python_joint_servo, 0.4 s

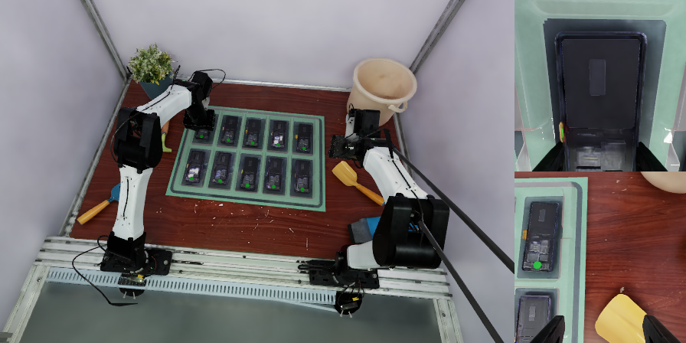R joints -1 82 55 -27 -1 2, 370 -309 122, 55 -1 -83, -4 -100 -2, 62. L joints -15 136 114 -57 -2 -13, 491 180 25, 18 -2 -98, -4 -100 1, 52. Camera -147 -45 872, 48 1 -88, 6 -100 2
right.servo_j([-0.019, 1.423, 0.960, -0.474, -0.011, 0.032])
right.gripper.move(0.062)
left.servo_j([-0.263, 2.375, 1.987, -0.991, -0.027, -0.228])
left.gripper.move(0.052)

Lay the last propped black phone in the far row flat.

left.servo_j([-0.273, 2.265, 1.789, -0.788, -0.057, -0.230])
left.gripper.move(0.048)
